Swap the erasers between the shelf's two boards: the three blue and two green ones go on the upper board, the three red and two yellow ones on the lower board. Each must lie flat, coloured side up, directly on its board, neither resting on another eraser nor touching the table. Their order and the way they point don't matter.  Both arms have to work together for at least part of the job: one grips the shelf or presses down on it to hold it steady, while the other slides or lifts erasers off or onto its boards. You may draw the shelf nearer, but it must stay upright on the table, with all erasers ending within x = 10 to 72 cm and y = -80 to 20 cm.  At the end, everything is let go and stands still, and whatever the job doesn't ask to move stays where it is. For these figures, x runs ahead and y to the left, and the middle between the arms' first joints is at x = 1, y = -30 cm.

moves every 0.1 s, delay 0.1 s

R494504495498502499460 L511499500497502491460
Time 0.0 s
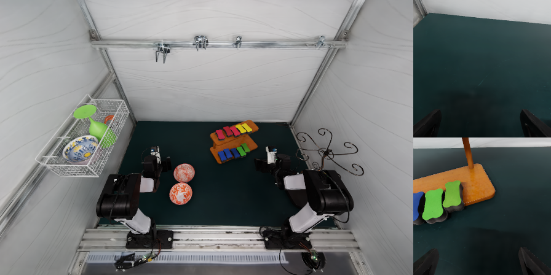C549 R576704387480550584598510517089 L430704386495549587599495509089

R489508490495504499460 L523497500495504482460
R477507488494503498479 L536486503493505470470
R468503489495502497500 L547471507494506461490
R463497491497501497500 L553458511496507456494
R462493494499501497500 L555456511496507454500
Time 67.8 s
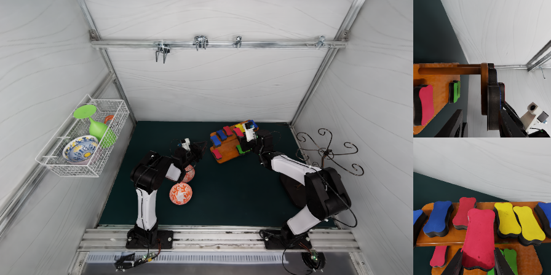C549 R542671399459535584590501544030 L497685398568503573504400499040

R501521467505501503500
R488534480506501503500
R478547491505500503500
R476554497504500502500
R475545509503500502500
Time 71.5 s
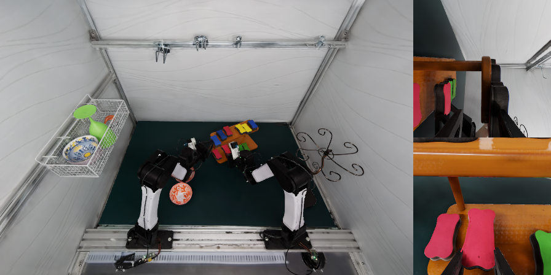C549 R527705398456536582588501547030 L506686400569500572500400500040

L506502501
L503503501
L502503500
L502503500
L501503500
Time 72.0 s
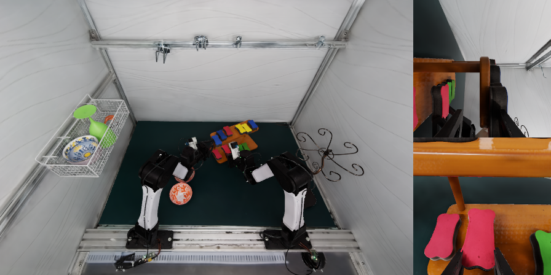C549 R527705398456536582588501547030 L507685401569500572501400499040

L502503500
L501503500
L501503500
L501502500
hold
hold
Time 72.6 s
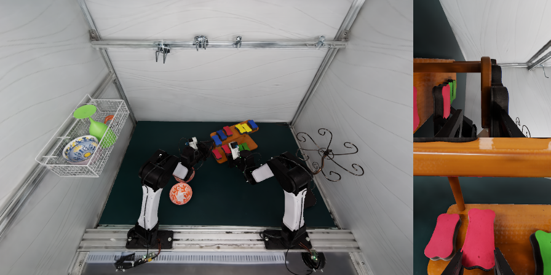C549 R527705398456536582588501547030 L507686401570501572502400499040

hold
hold
hold
R497505501499494499500
R494509503499488498500
R494510507501490499500
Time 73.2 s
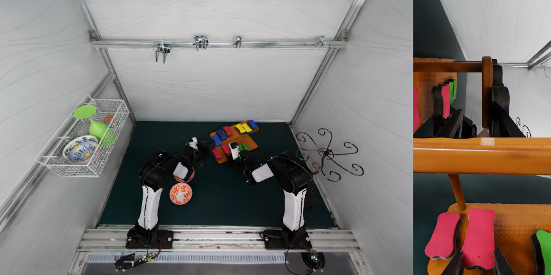C549 R527706397455537581587500549030 L507686401570501572502400499040

R496506514504496501500
R494501513505498502500
R493497511505499502500
R493493509504499502500
R495494507
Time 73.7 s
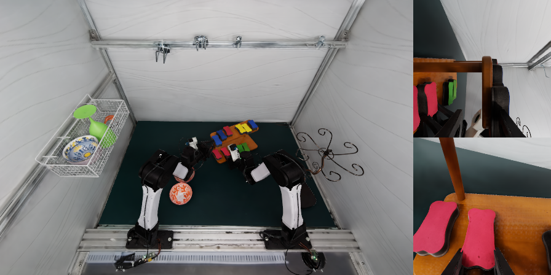C549 R527713399452538579585499552030 L507686401570501572502400499040

R496494506502500501518
R497494506502500501518
R497494506502500501512
R497493506
R497493506
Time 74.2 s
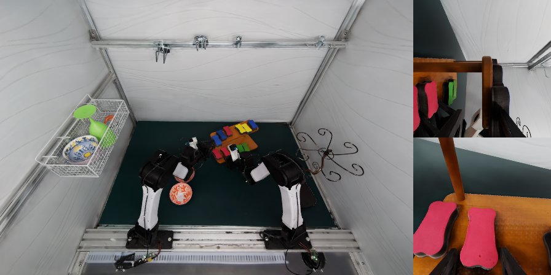C549 R527713399452538579585499552047 L507686401570501572502400499040

R497492506
R503491496
R510491485
R519496473496502499500
R524495467493503497500
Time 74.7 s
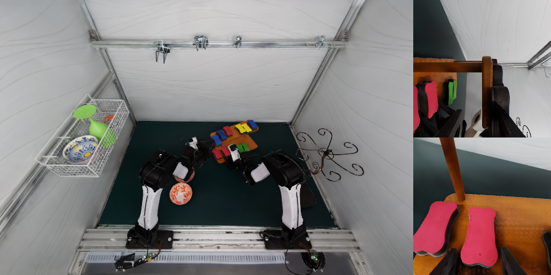C549 R527713397452538579585499552047 L507686401570501572502400499040

R520478476490508497500
R517465487488512496500
R517447493488515496500
R518438493488516495500
R514443492488513495500
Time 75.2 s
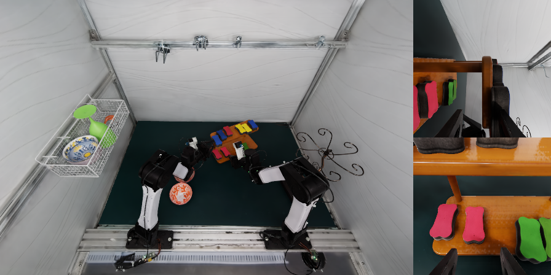C549 R533697393460544581590500544047 L507686401570501572502400499040

R513455491487511495500
R505479504489506496500
R498495516492502497500
R495502519496500498500
R494505518498500499500
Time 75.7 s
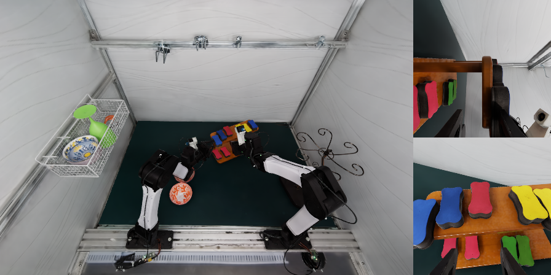C549 R533677398467546582593501537047 L507686401570501572502400499040

R498503509
R500498505
R501495502
R502495501
R502496501
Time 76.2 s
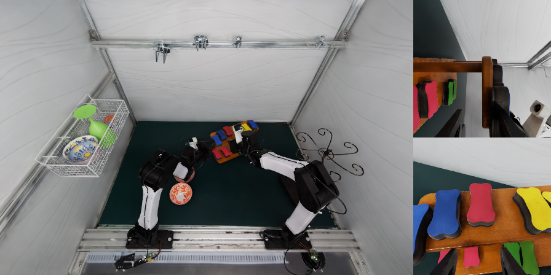C549 R531679401468548582593501536047 L507686401570501572502400499040

R502496501
R501497500
R500498499
hold
hold
hold
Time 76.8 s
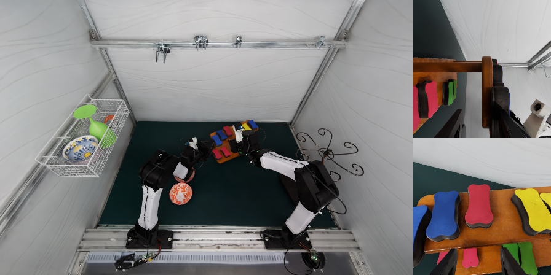C549 R532679402468548582593501536047 L507686401570501572502400499040

R500498499
R500497500
R500497500
R500497500
R500497500
R498493495502483499500
R496489491503465498500
R499493497502465498500
R498499503500471499500
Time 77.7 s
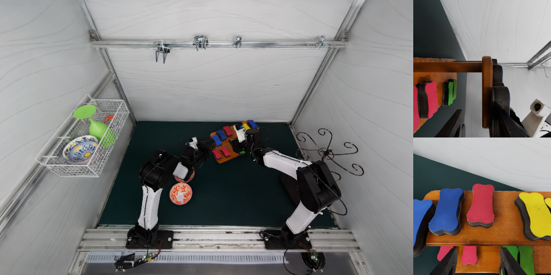C549 R534678402457548576587500549047 L507686401570501572502400499040

R489503507500483500500
R484511509498493501500
R488518505496498500500
R491516502497499500500
R493511500
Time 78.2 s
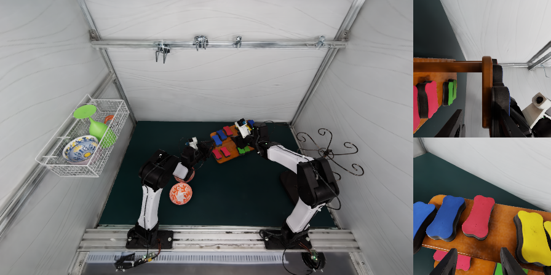C549 R534675405446546570579499562047 L507686401570501572502400499040

R494509500
R494509500
R494509500
R495508501
R497506501
R499503501
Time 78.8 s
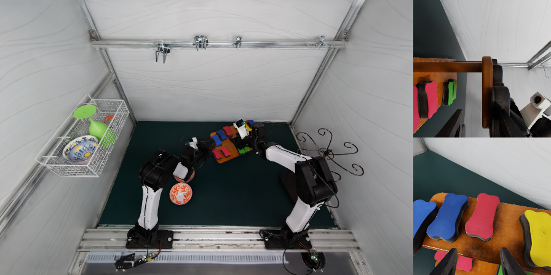C549 R532677405445547569578499562047 L507686401570501572502400499040

hold
hold
hold
hold
hold
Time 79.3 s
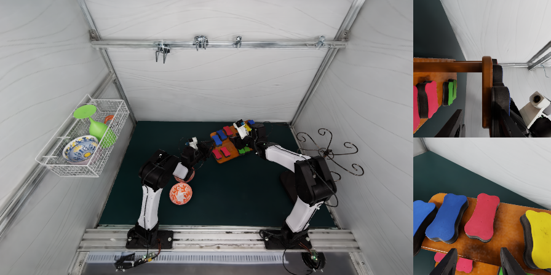C549 R532677406445547569578500562047 L507686401570501572502400499040

R497503504498501500500
R494505508497502500500
R491504513497502500500
R490503514
R492501513499500500500
R493499511501498499500
R496500506
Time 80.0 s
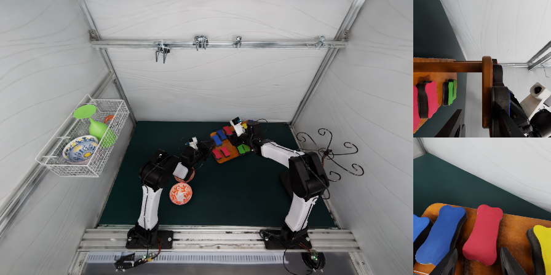C549 R528678411445547569579501562047 L507686401570501572502400499040

R498500503
hold
hold
R499500500500498499476
R499500500500498499476
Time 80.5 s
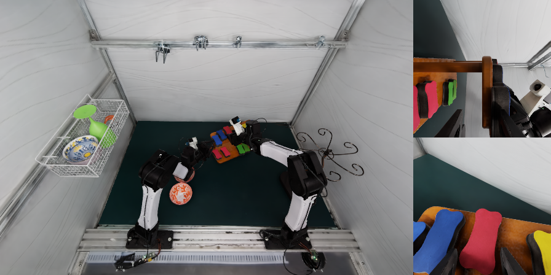C549 R527678412445546570579500562042 L507686401570501572502400499040

R499500499499499499487
R500501499499499500494
R500501499499499500494
R500501499499500500494
R504492495499499500504
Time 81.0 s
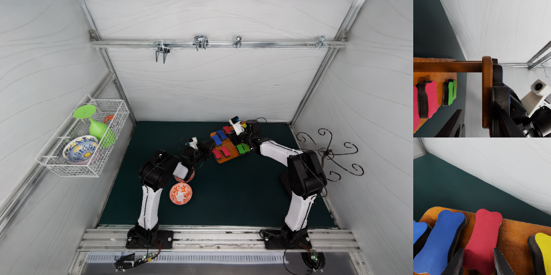C549 R527678412444547569578500563030 L507686401570501572502400499040

R506483492498498499500
R511480481
R516479470
R523477452504500501500
R529481441506501502500
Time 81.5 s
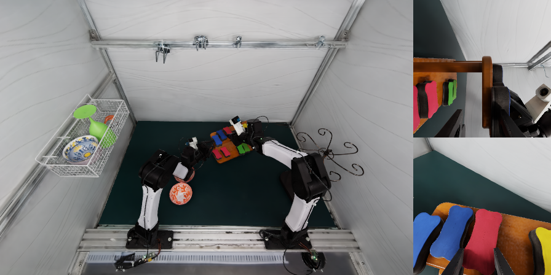C549 R528675406443549566576501565030 L507686401570501572502400499040

R531490438506502503500
R529493443508503503500
R525509460510506504500
R521525474511509505500
R514544488508509505500
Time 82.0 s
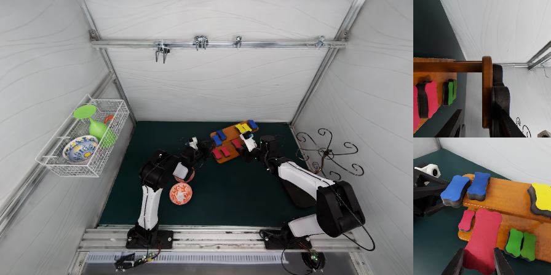C549 R538676382443545568576499565030 L507686401570501572502400499040

R508553493506508504500
R500544505506507504500
R493535510507505504500
R491522512505503502500
R493518508502502501500
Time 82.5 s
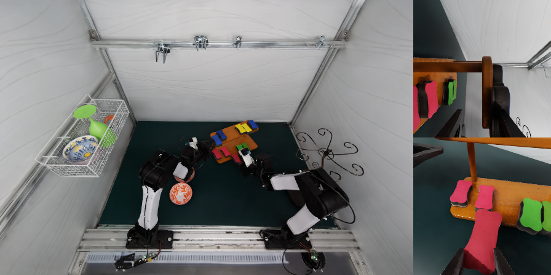C549 R539702379447548570580500561030 L507686401570501572502400499040

R497506504
R499498504502502501500
R500491505504503502500
R501490505504503502500
R501492504503503502500
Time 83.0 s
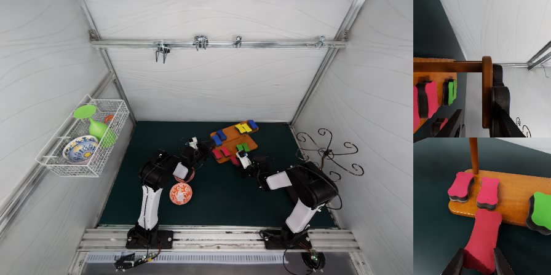C549 R537707379447549569579501561030 L507686401570501572502400499040

R501493503503503502500
R501494503502502501500
R501495501
R501497500
R501498500
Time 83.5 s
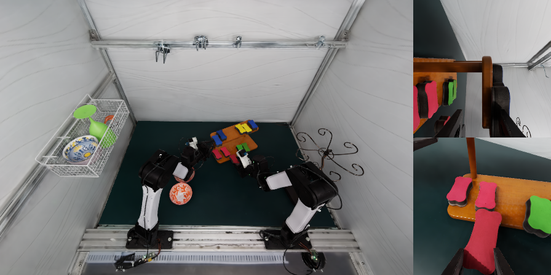C549 R537706380447548570580500560030 L507686401570501572502400499040

R500498499
R500498499
R500498499
hold
hold
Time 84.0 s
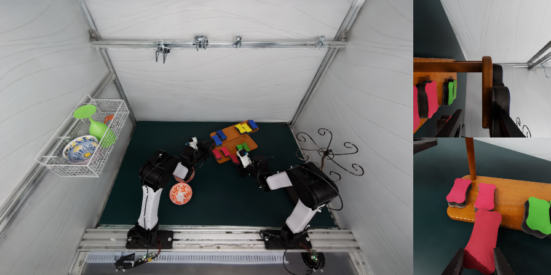C549 R537705381447547571580500560030 L507686401570501572502400499040

R500502499
R501502499
R500502499
R498503504502501501500 L494496494500501498500
R496504510504502502500 L488491487501502497500
R494512513503502502500 L482490478501502498500
R493522514500502500500 L478485472502502498500
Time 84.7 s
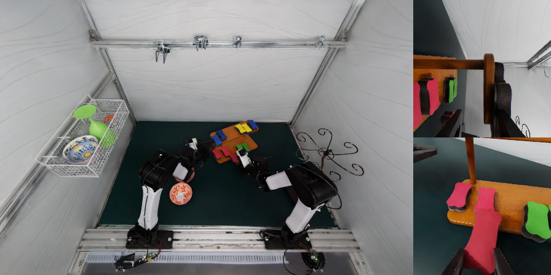C549 R537705382447544572581500559030 L506688399570502571502400501040

R491522515497501499500 L479481480503500499500
R488517517495501498500 L483483488504498500500
R487509519497501499500 L490489494503499500500
R487509519496501499500 L493494496
R488513517496501498500 L494493498
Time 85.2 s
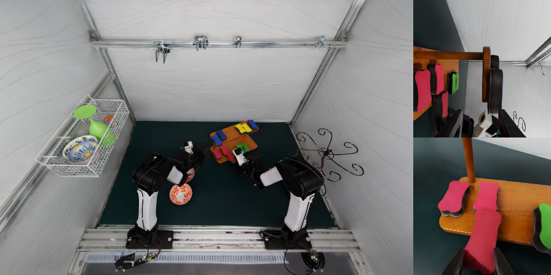C549 R532709387448546572581500559030 L501686393570502571501400502040

R488515517495501498500 L494493498
R490515514496501498500 L495493498
R492515511496501499500 L495493497
R496514507496501499500 L496492497
R498514504496500499500 L498493498
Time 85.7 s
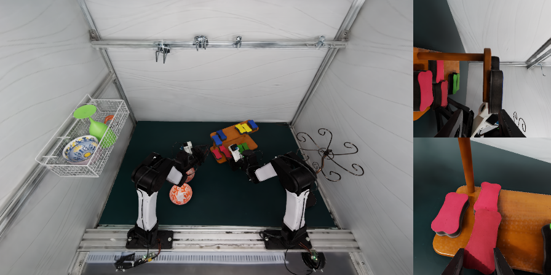C549 R528710393448546572581500559030 L500686393570502572502400502040

R499513502497500499519 L499495499
R500513501497500498519
R500512502497500498512
R500511502497500499500
R500510501497500499500
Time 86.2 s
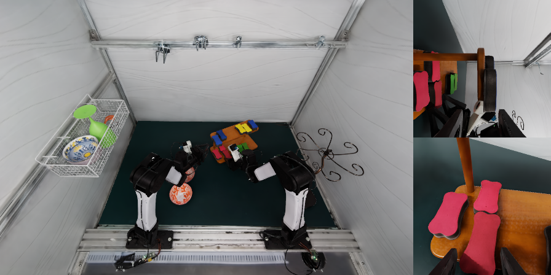C549 R527711394448547571581500559048 L500684393570501571502400500040

R500507500
R505497493501498500500
R509487488504496502500
R519485481505499502500
R525483475504502502500
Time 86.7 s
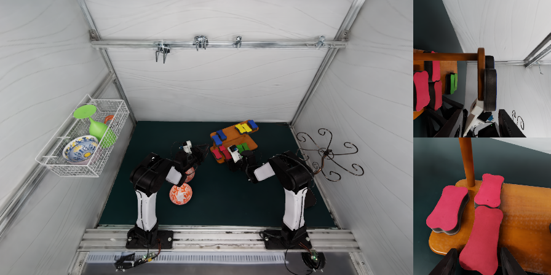C549 R528713392448548570580501559048 L500684393570501571502400500040

R534482484504521503500
R539481493505538505500
R537484500505538505500
R533489500504531504500
R535490510504514502500
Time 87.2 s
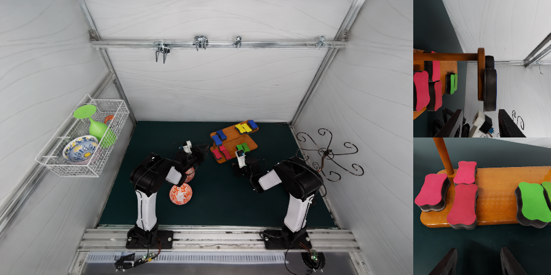C549 R539713385467549581593501538048 L500684393570501571502400500040

R535488517505501500500
R532491522504497500500
R526496523502497499500
R509495521502499500500
R500497518502501501500
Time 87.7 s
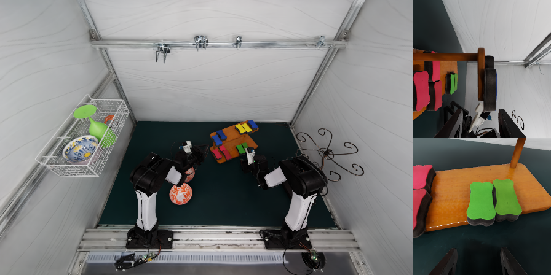C549 R553712393476548584596501527048 L500684393570501571502400500040

R499500509
R501501503
hold
hold
hold
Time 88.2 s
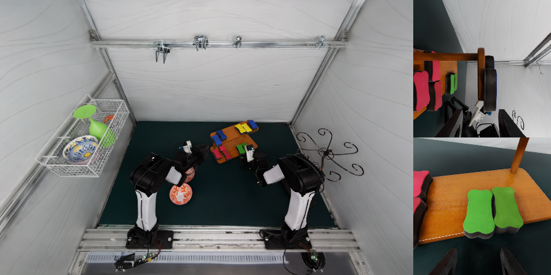C549 R552712396475547585596501527048 L500684393570501571502400500040

hold
R501498501
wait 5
R500501505500501499500
R499503511499503498500
R497503516498504499500
R494504517497504499500
R492503513498501500500
R491503511499499499500
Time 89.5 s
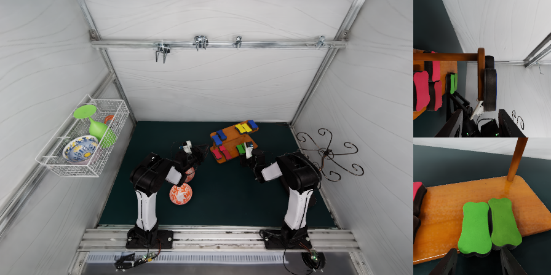C549 R552711402478546586597501524048 L500684393570501571502400500040

R493504506
R495505502
R496505499
R496505498498498499500
R496505498498498499500
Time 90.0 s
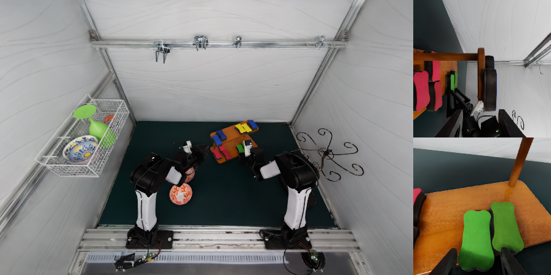C549 R551710404478545587597501524048 L500684393570501571502400500040

R496505498498498499500
R496505498
R497504499
R498502499
hold
hold
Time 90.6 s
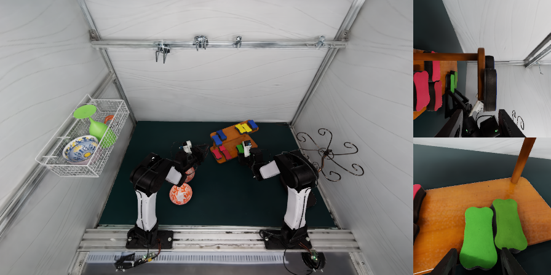C549 R550712404478547586597501524048 L500684393570501571502400500040

hold
hold
R499499500500500500476
R500499501500500500476
R500499501500500500487
R500499501500500500493
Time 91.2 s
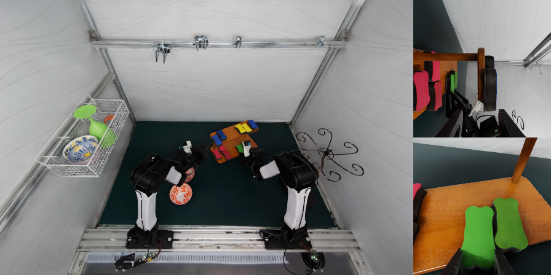C549 R550712404478547585597501525032 L500684393570501571502400500040

R500499500500500500493
R500499500500500500493
R504496494498501499490
R507492487496502499490
R508481475496500498490
R508471465496498498490
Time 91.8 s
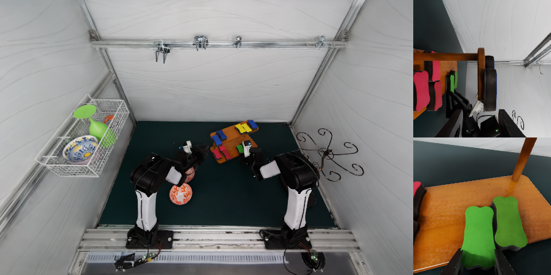C549 R550711403478549584597501525032 L500684393570501571502400500040

R502460453495492497490
R496454446493487496490
R489440455494483497490
R484432467495482498490
R481442487496485498490
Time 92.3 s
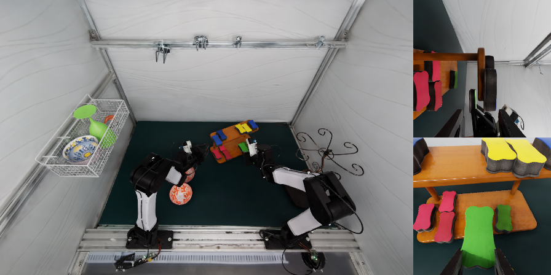C549 R549687389469548582593499536032 L500684393570501571502400500040

R478451501497488498490
R476473521497495499490
R474486538497501500490
R473497546499503501490
R476499546502503503490
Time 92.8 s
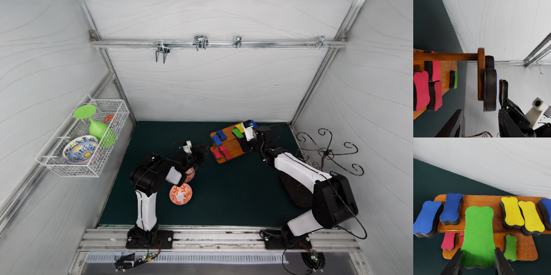C549 R538667397459546579588499547032 L500684393570501571502400500040

R486504531502502502490
R492507521501502501490
R497502511
R499496507
R500492505503502502490
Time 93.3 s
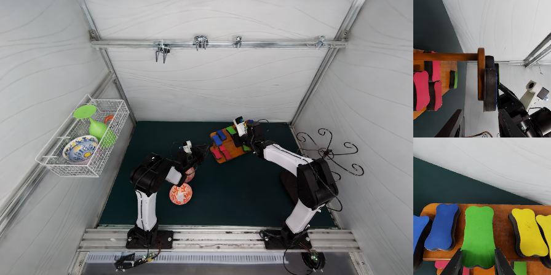C549 R532673406459550577588499547032 L500684393570501571502400500040

R501491505503502502490
R501491505503502502490
R501491505503502502490
R501492505503502502490
R501493504
R501496502
hold
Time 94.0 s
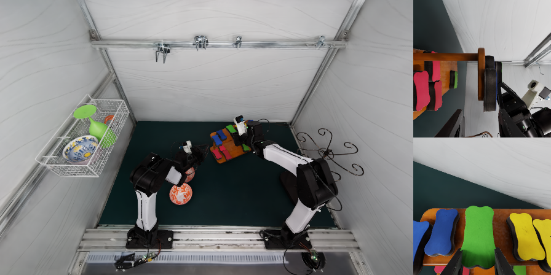C549 R532671407460547579589500546032 L500684393570501571502400500040

hold
hold
hold
R497506501500498501490
R493512502501496502490
R494520505501495501490
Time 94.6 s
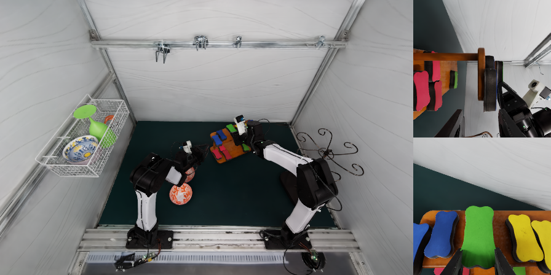C549 R532670408460545579589500545032 L500684393570501571502400500040

R496529506500495500490
R499532502498497499490
R500531499497497498490
R501524497497498498490
R501520496497498498490
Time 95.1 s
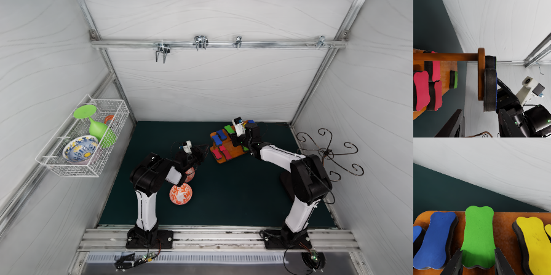C549 R530676411457544579588500547032 L500684393570501571502400500040

R501518495497498498517
R502518495496498498517
R503519495496498498512
R503519495496498498500
R502519494496498498500
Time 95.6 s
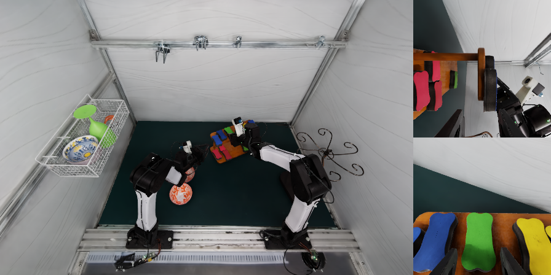C549 R530676411457543579588500547047 L500684393570501571502400500040

R502517495496498498500
R506505492499499498500
R509492488
R518489479501502499500
R526489471499505499500
